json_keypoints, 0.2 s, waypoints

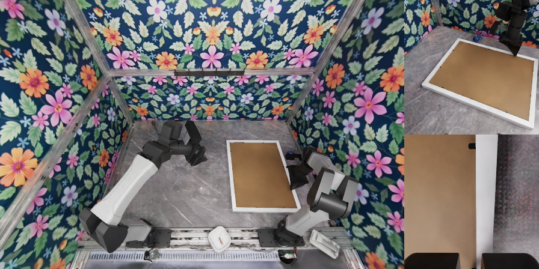R 215 -417 41, 1 8 -100, -4 -100 -8, 0. L 275 53 293, 30 -82 -49, -93 -36 2, 58. Camera -103 47 903, 63 1 -78, 0 -100 -1
{"right": {"points": [213.3, -427.1, 160.3, 215.4, -407.3, 41.6, 214.5, -427.2, 39.9]}, "left": {"points": [238.3, 151.0, 352.1, 238.4, 39.0, 294.0, 311.3, 67.0, 292.7]}}

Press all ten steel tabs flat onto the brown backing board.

{"right": {"points": [203.9, -415.4, 181.6, 211.0, -400.2, 62.3, 213.4, -420.1, 61.6]}, "left": {"points": [238.1, 150.9, 352.1, 238.2, 39.0, 294.0, 311.1, 67.0, 292.6]}}
